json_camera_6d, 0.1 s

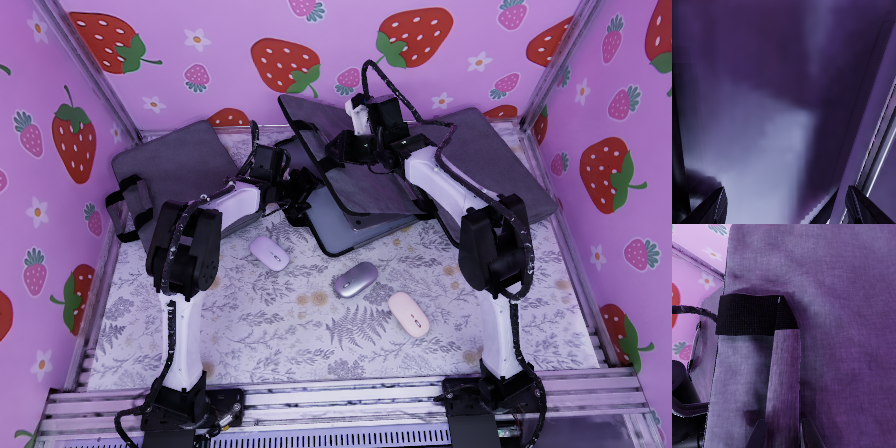R -6 -173 932, -69 -12 71, 72 1 70, 20. L -56 -77 1044, 63 0 77, 54 -71 -45, 71. Camera 910, -2 -49 -87
{"right": {"position": [-0.006, -0.173, 0.932], "rotation": [0.090, -0.993, -0.077, 0.718, 0.011, 0.696], "gripper": 0.020}, "left": {"position": [-0.056, -0.077, 1.044], "rotation": [-0.551, -0.702, 0.451, 0.543, -0.712, -0.445], "gripper": 0.071}}

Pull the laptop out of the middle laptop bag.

{"right": {"position": [-0.009, -0.172, 0.930], "rotation": [0.061, -0.995, -0.078, 0.700, -0.013, 0.714], "gripper": 0.000}, "left": {"position": [-0.044, -0.079, 1.042], "rotation": [-0.548, -0.717, 0.430, 0.519, -0.695, -0.498], "gripper": 0.082}}
